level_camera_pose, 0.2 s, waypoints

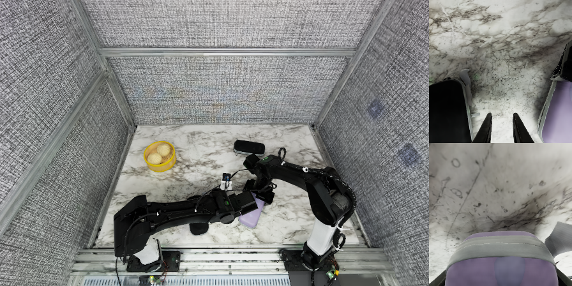R 190 852 364, -7 98 -16, 89 -2 -46, 83. L 38 759 323, 1 80 59, 100 3 -5, 22. Camera 887, 0 77 64, 100 0 0
R548713341493598484589498454083 L510690331501580559600503495022

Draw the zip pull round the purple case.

R548709347487598488565499424073 L526686328488567573599503513023
